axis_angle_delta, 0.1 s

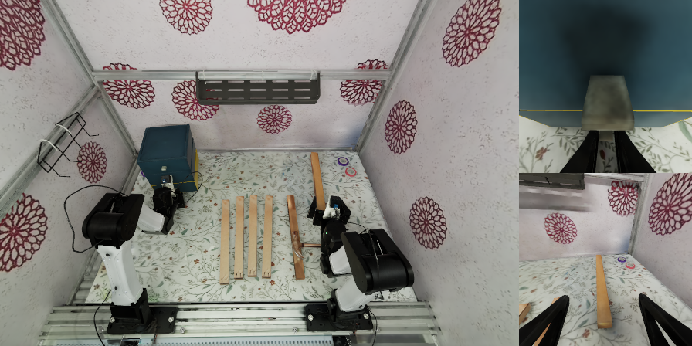R 350 -316 143, 98 -18 -7, -18 -98 1, 94. L 479 305 34, 90 11 -43, 12 -99 0, 19. Camera -111 -55 872, 64 -1 -77, -1 -100 0

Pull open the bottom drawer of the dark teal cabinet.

left position: -0.1 0.0 0.1; gripper: 0.0
